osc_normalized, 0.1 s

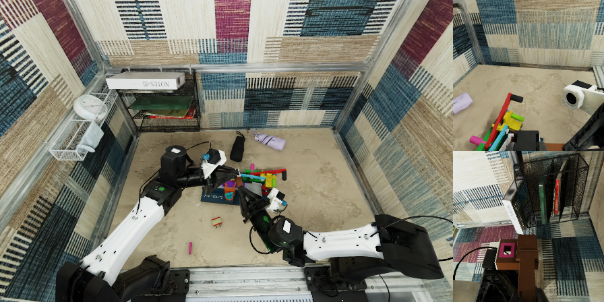R 213 18 267, 88 47 11, 2 20 -98, 12. L 252 53 310, 22 -96 -20, -97 -22 -5, 14. Camera -109 69 863, 63 0 -78, -2 -100 -1

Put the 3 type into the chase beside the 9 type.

[0.000, 0.000, 0.000, 0.000, 0.000, 0.000, 0.87, 0.000, 0.000, 0.002, 0.000, 0.000, 0.000, 0.82]
